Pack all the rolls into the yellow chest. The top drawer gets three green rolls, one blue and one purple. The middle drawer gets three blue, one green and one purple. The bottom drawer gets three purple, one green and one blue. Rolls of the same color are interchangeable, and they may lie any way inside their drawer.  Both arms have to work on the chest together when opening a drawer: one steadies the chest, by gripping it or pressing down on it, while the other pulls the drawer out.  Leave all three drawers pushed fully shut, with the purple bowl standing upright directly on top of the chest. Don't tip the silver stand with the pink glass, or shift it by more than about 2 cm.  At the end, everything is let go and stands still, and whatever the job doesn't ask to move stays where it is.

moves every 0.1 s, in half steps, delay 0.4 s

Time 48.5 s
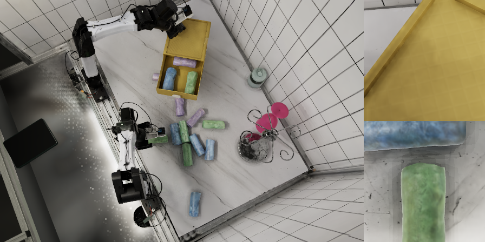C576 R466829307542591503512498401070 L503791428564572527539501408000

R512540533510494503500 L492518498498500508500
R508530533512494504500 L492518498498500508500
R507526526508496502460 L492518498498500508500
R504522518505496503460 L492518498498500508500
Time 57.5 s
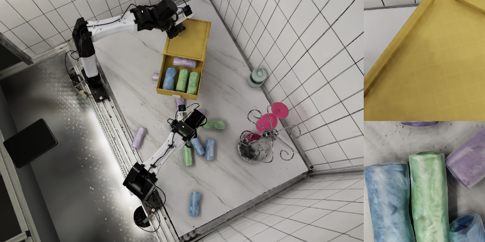C576 R503822316497597524599499514046 L503791428564572527538501408000

R495526497495498506500 L492518498498500508500
R496526495494498508500 L492518498498500508500
R496524495495498506500 L492518498498500508500
R496516495495500504500 L492518498498500508500
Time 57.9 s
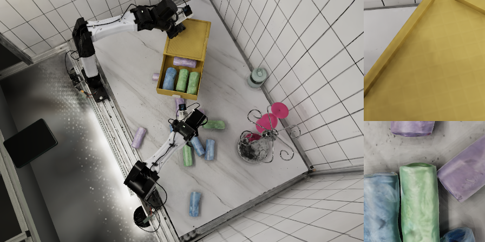C576 R504822318499596527599497515046 L503791428564572527538501408000

R497508496 L492518498498500508500
L492518498498500508500
L492518498498500508500
L492518498498500508500
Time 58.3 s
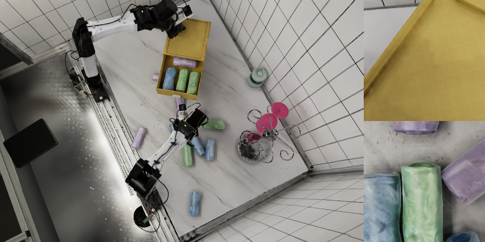C576 R504825318497597525599499516046 L503791428564572527538501408000

L492518498498500508500
R500530504 L492518498498500508500
R499560511 L492518498498500508500
R498578513500498500500 L492518498498500508500
R500584518 L492518498498500508500
R505578525505500496500 L492518498498500508500
R509552527507500495500 L492518498498500508500
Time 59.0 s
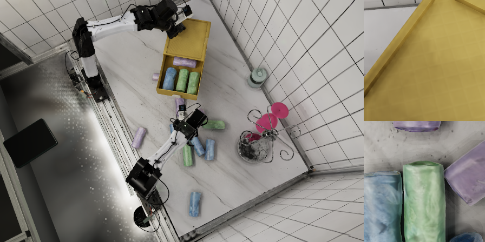C576 R503828317496597524599500516046 L503791428564572527538501408000

R505540525507500495500 L492518498498500508500
R501536521 L492518498498500508500
R500528518 L492518498498500508500
R498524513 L492518498498500508500
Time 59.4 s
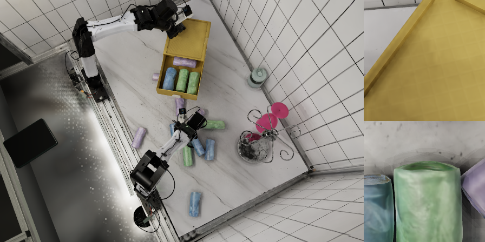C576 R503842317494597522599502516046 L503791428564572527538501408000

R500500500500500500500 L492518498498500508500
R500500500 L492518498498500508500
L492518498498500508500
L492518498498500508500
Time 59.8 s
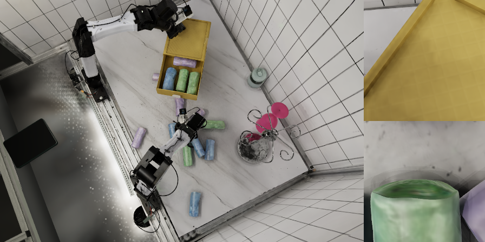C576 R504847319495597524599501517046 L503791428564572527538501408000

R496496507500500500467 L492518498498500508500
R492492512501500498467 L492518498498500508500
R492492512501500498482 L492518498498500508500
R495492509501500498485 L492518498498500508500
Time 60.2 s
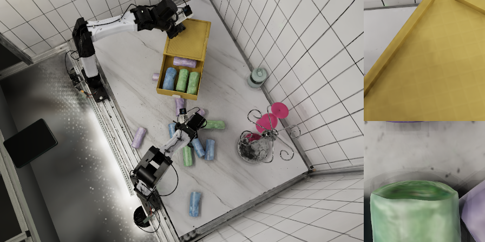C576 R504847319496597524599500517046 L503791428564572527538501408000

R489464503501500498485 L492518498498500508500
R480436499501500498485 L492518498498500508500
R473408495 L492518498498500508500
R472386497 L492518498498500508500
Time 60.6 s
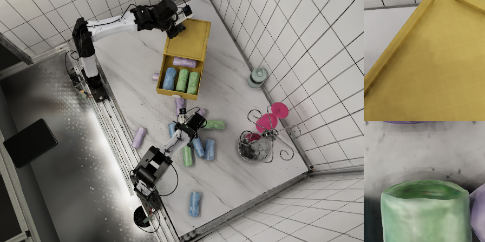C576 R504847319496597524599500517030 L503791428564572527538501408000

R484408501505502496490 L492518498498500508500
R489442499 L492518498498500508500
R493474496 L492518498498500508500
R494482499 L492518498498500508500
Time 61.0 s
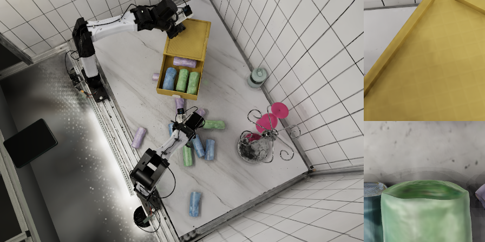C576 R501841318494597523598502517030 L503791428564572527538501408000

R498480504 L492518498498500508500
R499480506 L492518498498500508500
R503480508 L492518498498500508500
R504482509503500495490 L492518498498500508500
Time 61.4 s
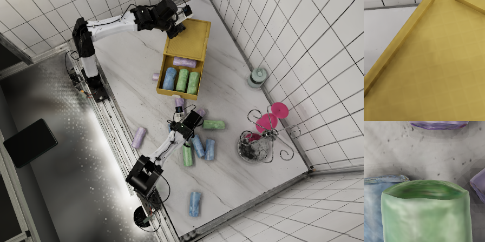C576 R499834317495597524599501517030 L503791428564572527538501408000

R504486505 L492518498498500508500
R504492502 L492518498498500508500
L492518498498500508500
L492518498498500508500
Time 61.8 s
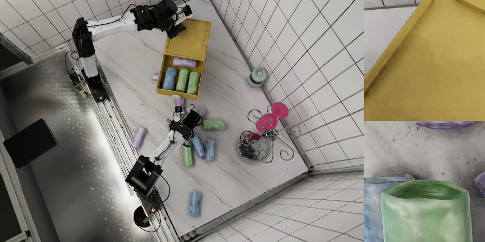C576 R498833318494597523599502516030 L503791428564572527538501408000

L492518498498500508500
L492518498498500508500
L492518498498500508500
R499446515508506497490 L492518498498500508500
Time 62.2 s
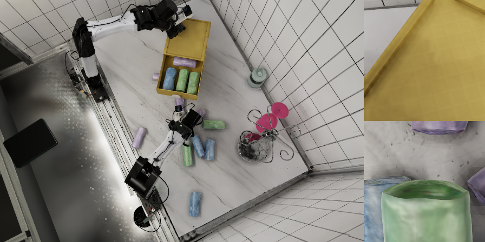C576 R499832318496597524599500516030 L503791428564572527538501408000

R497394528513510496490 L492518498498500508500
R498346539521516495490 L492518498498500508500
R494330538521518495490 L492518498498500508500
R487342534516520499490 L492518498498500508500
R482360531512520504490 L492518498498500508500
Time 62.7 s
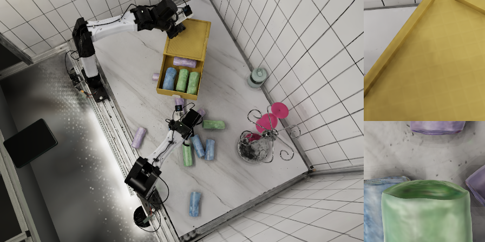C576 R499828319497597525599499515030 L503791428564572527538501408000

R482376549512522504490 L492518498498500508500
R486390567512526504490 L492518498498500508500
R487430604513526509490 L492518498498500508500
R489462627516528513490 L492518498498500508500
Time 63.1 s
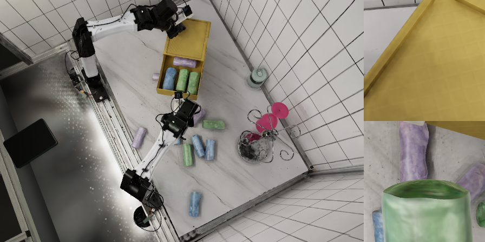C576 R500798328506591541599490508030 L503791428564572527538501408000

R492498648518528514490 L492518498498500508500
R493516663520528513490 L492518498498500508500
R498544649512524513490 L492518498498500508500
R503562634503522511490 L492518498498500508500
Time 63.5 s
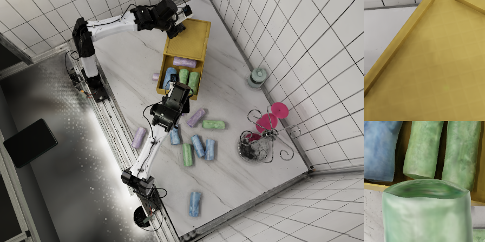C576 R496775342511584552599488498030 L503791428564572527538501408000

R511596580480518512490 L492518498498500508500
R514622534464514513490 L492518498498500508500
R511616501465508511490 L492518498498500508500
R506598488474506507490 L492518498498500508500
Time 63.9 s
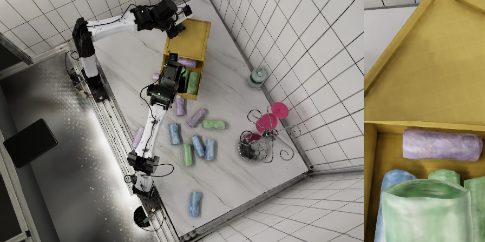C576 R493776364511582557599495488030 L503791428564572527538501408000

R506560492487504503490 L493518496498500508500
R509532500 L492518498498500508500
R511496510508502497490 L492518498498500508500
R512488513509502496490 L492518498498500508500
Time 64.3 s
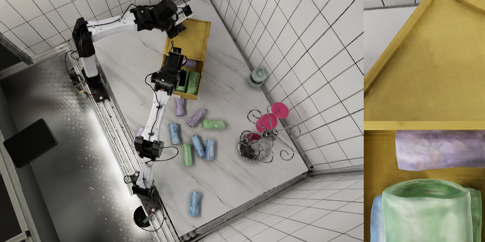C576 R493791371509589546599499483030 L503791428564572527538501408000

R510490507508502497490 L492518498498500508500
R510492507506502496490 L492518498498500508500
R509494505505502498490 L492518498498500508500
R507494504 L492518498498500508500
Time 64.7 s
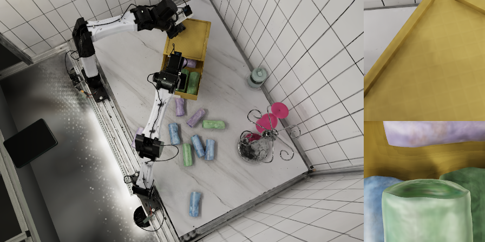C576 R493798369507592540598500483030 L503791428564572527538501408000

R504500502 L492518498498500508500
L492518498498500508500
L492518498498500508500
L492518498498500508500
